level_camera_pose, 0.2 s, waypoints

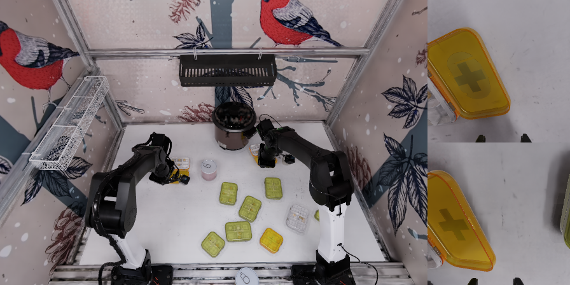R 216 813 568, -4 98 20, -14 19 -97, 24. L -205 808 492, 3 98 22, -38 21 -90, 24. Camera 872, 0 76 65, 100 1 0
R554703392496598520486519403024 L449702373503598522462521410024

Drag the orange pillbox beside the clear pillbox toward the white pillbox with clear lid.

R553708393495598520485519403024 L447705374504597522452521415024
